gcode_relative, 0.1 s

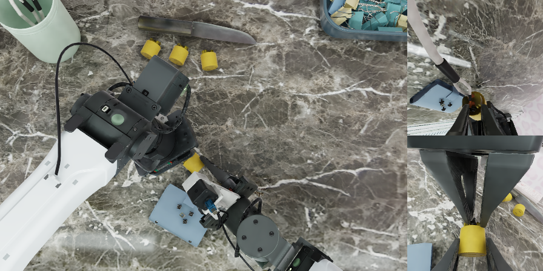R 276 -4 85, 72 60 -35, 69 -68 24, 31. L 302 21 101, -8 -39 -92, 44 -84 32, 17. Camera 225 4 768, 16 -2 -99, -1 -100 2

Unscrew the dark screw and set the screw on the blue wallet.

T1 G91 G1 X-1.3 Y0.9 Z-1.3 A-0.5 B0.5 C0.6 S0.0
T2 G91 G1 X0.0 Y0.0 Z0.0 A0.0 B0.0 C0.0 S17.1
